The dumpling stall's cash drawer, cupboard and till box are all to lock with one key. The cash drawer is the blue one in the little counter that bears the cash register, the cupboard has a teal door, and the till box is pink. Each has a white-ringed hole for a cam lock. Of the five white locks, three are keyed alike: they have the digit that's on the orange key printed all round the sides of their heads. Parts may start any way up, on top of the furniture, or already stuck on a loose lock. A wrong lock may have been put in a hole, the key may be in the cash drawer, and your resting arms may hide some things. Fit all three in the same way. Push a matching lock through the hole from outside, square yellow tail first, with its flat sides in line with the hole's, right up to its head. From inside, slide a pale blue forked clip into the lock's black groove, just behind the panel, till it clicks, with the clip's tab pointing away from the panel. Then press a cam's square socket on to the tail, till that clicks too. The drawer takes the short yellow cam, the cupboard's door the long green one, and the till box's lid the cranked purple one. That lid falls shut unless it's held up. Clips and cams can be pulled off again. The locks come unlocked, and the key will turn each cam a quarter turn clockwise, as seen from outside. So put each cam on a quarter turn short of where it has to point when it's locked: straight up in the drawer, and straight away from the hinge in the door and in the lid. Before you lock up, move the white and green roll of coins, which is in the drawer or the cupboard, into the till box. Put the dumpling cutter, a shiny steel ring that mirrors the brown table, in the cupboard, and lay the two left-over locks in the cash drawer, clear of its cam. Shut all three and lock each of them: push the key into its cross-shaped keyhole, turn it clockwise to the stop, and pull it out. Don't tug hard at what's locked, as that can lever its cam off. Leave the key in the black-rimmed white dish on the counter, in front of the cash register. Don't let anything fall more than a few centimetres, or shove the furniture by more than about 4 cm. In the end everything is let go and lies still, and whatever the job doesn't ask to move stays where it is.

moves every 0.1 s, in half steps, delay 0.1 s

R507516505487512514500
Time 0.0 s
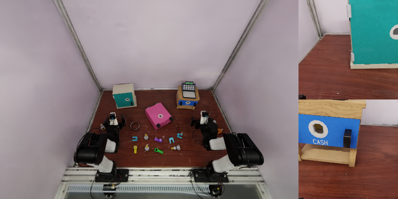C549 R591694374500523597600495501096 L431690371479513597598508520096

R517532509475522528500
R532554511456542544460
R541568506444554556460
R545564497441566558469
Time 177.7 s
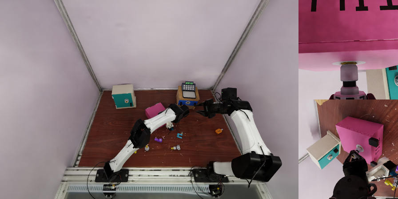C549 R571652362439565547517568428030 L519688377461567562413496450029

L499514498
L499510498
L499508498
L501506497
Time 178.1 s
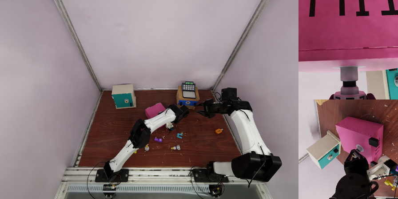C549 R571652362439565547517568428030 L519689377460567563413496450029

L501506497
L501506497
L499506498
L501506497
L501506497
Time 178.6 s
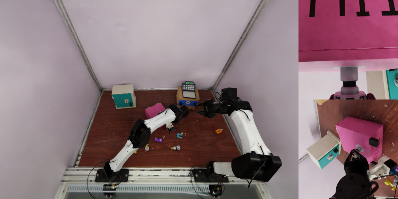C549 R571652362439565547517568428030 L519689377461567563413496450029

L501506497
L501506497
L501504497
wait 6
L501510502
L504518502502500499490
L504526502
L504532500
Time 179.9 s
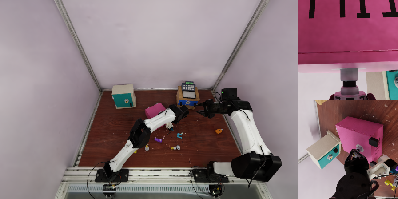C549 R571652362439565547517568428030 L518692378460567563414496450029

L503522501
L499518498503500501490
L500510500
L501510497
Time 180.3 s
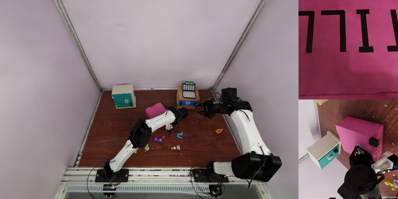C549 R571652362439565547517568428030 L518695378460567563414496450029

L500512496499500503490
L500518496
L501514497
L499508498501500502490
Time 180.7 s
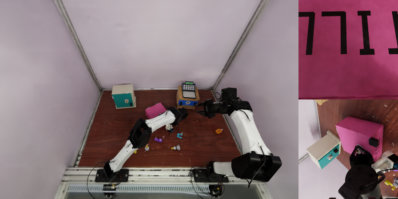C549 R571652362439565547517568428030 L518695378461566563414497449029

L499508498
L501508497
L501508497
L499508498
L501508497
L502508499
L501508497
L499508498
L500508500
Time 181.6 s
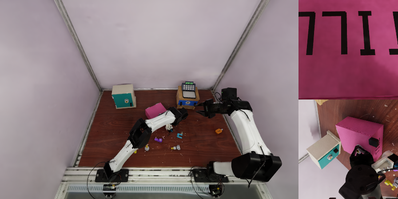C549 R571652362439565547517568428030 L518695378460566564414497449029

L500506500
L499508498
L500506500
L500506500
L500506500498500501540
L500506500498500501540
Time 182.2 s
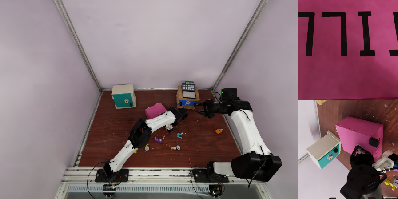C549 R571652362439565547517568428030 L519696377461566564414497450035

L500506500498500501535
hold
hold
L500502504
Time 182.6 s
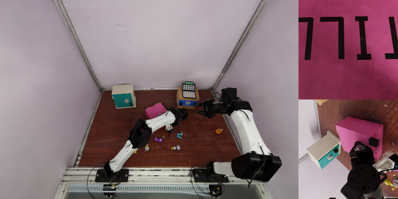C549 R571652362439565547517568428030 L518696377460566563414497449070

hold
L501502502
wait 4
L500486484497500502500
L497472467491498501500
L489472465489494502500
L480470465490490503500
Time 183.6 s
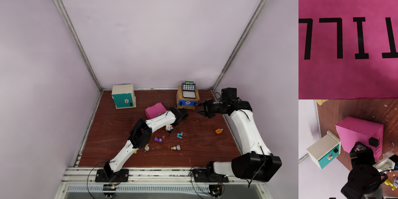C549 R571652362439565547517568428030 L518696376460568562414495449070

L483466471496480486500
L487460473501470469500
L482454469504454451500
L475444466507440436500
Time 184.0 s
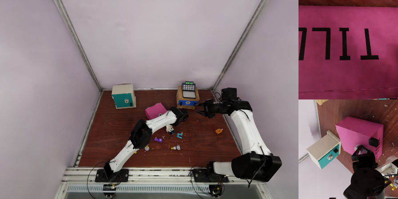C549 R571652362439565547517568428030 L517696371459573555420499440070

L464432458505428430500
L455430459505420425500
L448436463504414431500
L446444462502410436500
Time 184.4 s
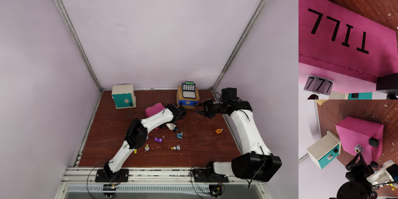C549 R571652362439565547517568428030 L513692366467585541448520417070

L450450462503408441500
L453456458503406445500
L455458459503404450500
L455458459502402452500
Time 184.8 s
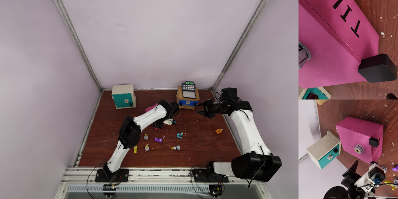C549 R571652362439565547517568428030 L506692361473593526493525403070

L456458461502400455475
L456460461499400459475
L459460461498398462486
L460460459499398466500
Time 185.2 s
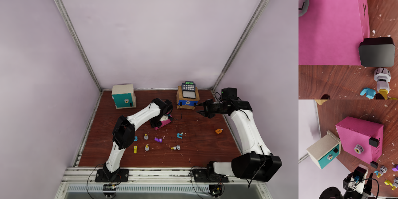C549 R571652362439565547517568428030 L499692356480597511542519411046

L465462465499398466500
L472462472501398467500
L473464474499396470500
L474464476498396473500
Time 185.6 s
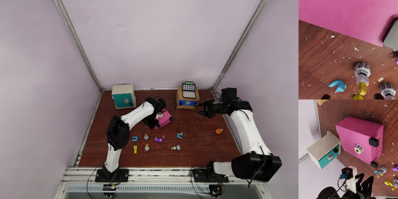C549 R571652362439565547517568428030 L494692350488599499580509441045

L473466474495396475500
L472466472494398478500
L475466473493400481500
L479466475492402482500
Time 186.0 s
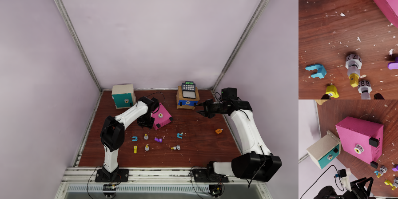C549 R571652362439565547517568428030 L489692346498599488599500486045

L482468481494414485500
L482470485495426487500
L491472492499446491500
L495476499503460494500
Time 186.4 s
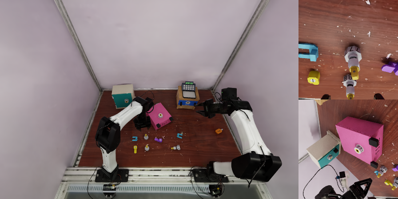C549 R571652362439565547517568428030 L487692343507598482597497523045

L504492500507476496500
L510508497507486500500
L511514491506494503500
L511514491506498506500
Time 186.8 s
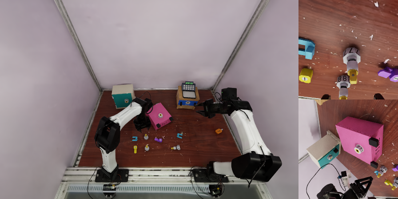C549 R571652362439565547517568428030 L488695343509598482595497531045

L508508493506500506500
L501502497505498504500
L494494501505498504500
L491490501505498504500
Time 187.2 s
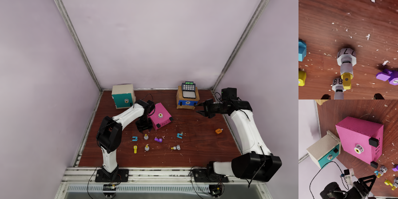C549 R571652362439565547517568428030 L490697342508598482595498530045

L491490501505498504500
L491488501506498503500
L491488501506498503500
L493488500
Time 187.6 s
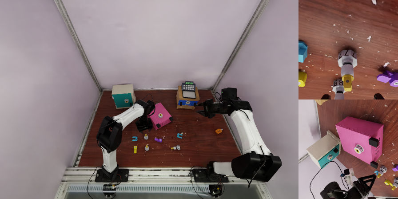C549 R571652362439565547517568428030 L490698342507598482595499530045

L496486498
L498486497
L501490497
L499494498
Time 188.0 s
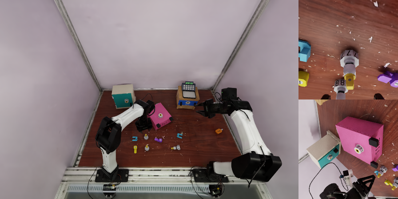C549 R571652362439565547517568428030 L489696342507599485595498531045

hold
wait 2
L504518500500496500500
L511536503502490499500
L513550502502488499500
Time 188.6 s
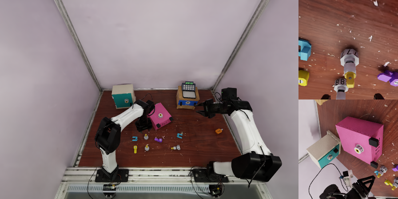C549 R571652362439565547517568428030 L489698341506599484595499532045

L516552504505488497500
L517542509505490497500
L515538510505494497500
L513532511
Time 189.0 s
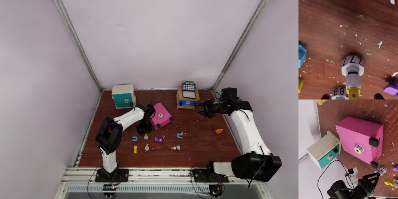C549 R571652362439565547517568428030 L490704340506599485593500536045

L510532506
L509528504502500499500
L507526505
L506526503498500501500
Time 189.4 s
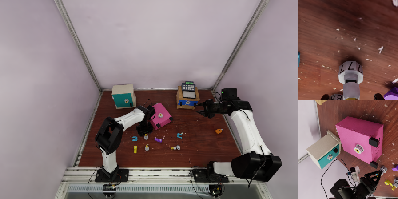C549 R571652362439565547517568428030 L490707340507599486593499537045

L502528499
L501528497
L501528497
L503522501
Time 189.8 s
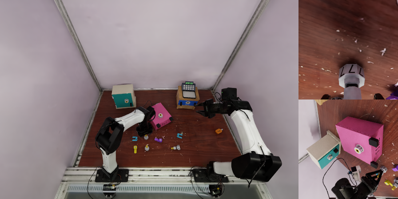C549 R571652362439565547517568428030 L489708339506599485593500537045

L506516506
L506516506
L505516504
L505514504
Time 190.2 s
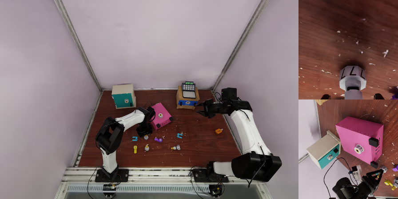C549 R571652362439565547517568428030 L490709339507599485593499537045

L504510502
L503504501
hold
hold
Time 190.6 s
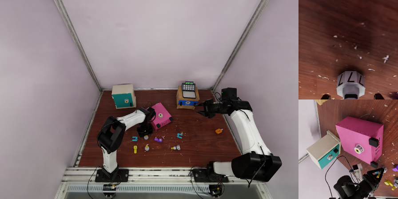C549 R571652362439565547517568428030 L490711339506599485593500537045

L500498500498502501460
L500498500498502501460
L500498500498502501475
L500498500500502500484
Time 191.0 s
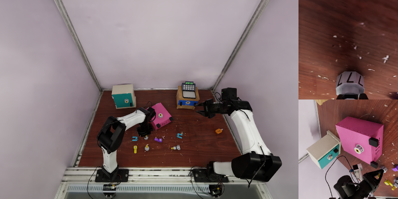C549 R571652362439565547517568428030 L490711339506599485593500537016

L500498500500502500484
L500498500500502500484
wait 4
R487496489512486500500 L497470499498502497490
R474492476525474499500 L496442498497502490490
R463490468544458493500 L508428502504514479490
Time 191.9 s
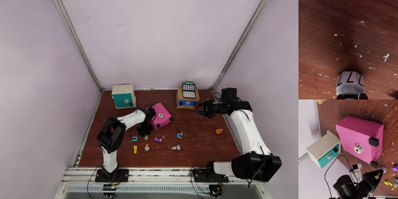C549 R570653361438564545519569430030 L490709339506598483594501535016

R457480465563446484500 L518422503511526468490
R453472467578440480536 L531416505527546452490
R451474468585436478536 L543414510539560440490
R453478467587438479519 L548416507548570435490
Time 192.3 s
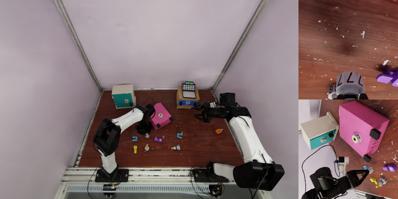C549 R563653354430556544539582459066 L494698339520597489597482516016

R453476467589438478500 L550424503552574435490
R455476466592440479500 L550426503556574437490
R455474466595442480500 L553424504562574439490
R457476462597444480500 L554418506567572440490
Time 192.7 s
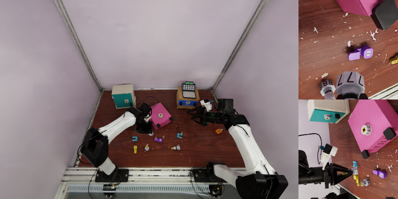C549 R557652348423548542552585499066 L498690338540591497590460481016

R457474462598444482500 L554414506573572439490
R459474461599446484500 L553412504577570441490
R462474462600448486500 L549410501581568444490
R464476458600450486500 L553406492585568443490
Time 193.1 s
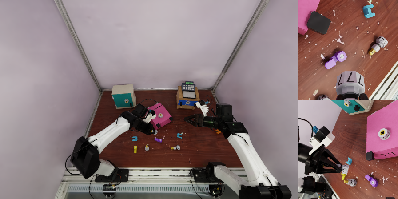C549 R551651341416538538553571546066 L504682336561579504565452441016

R466476457601452487500 L555402484590570443490
R466476457600454488500 L552400481593568446490
R469480458597456492500 L548396483596566446490
R472482461589462494500 L542396480600562449490
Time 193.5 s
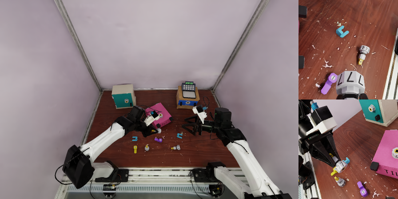C549 R545651333409527531539535585066 L510671334580560508530472409016

R476484463585466495500 L536394479602558448490
R480484465581470497500 L531396473603554450490
R481482467580470498500 L528394472605552450490
R482486469580472498500 L521398469603548454490
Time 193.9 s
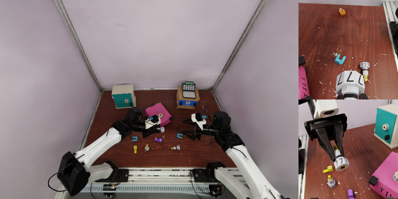C549 R542650328405519524525501597066 L514662331591541507504510401016

R484486468580474498500 L516402468599544456490
R484488468578476499500 L511416468586536461490
R486488469578478499500 L508428470572528465490
R489492477570484501500 L505442474553522472490
